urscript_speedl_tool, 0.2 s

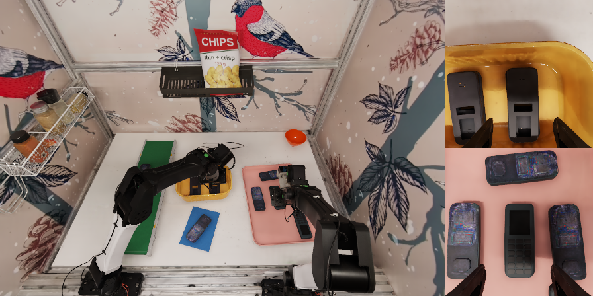R 234 782 445, -4 88 47, 100 0 9, 66. L -48 775 528, 2 93 38, 100 -3 4, 61. Camera 847, -1 74 68, 100 1 0

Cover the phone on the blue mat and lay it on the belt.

speedl(in_tool([0.001, -0.003, 0.002, 0.02, 0.00, 0.00]), a=5) # right
rq_move(64) # right
speedl(in_tool([-0.015, -0.002, 0.037, 0.04, -0.04, 0.01]), a=5) # left
rq_move(76) # left
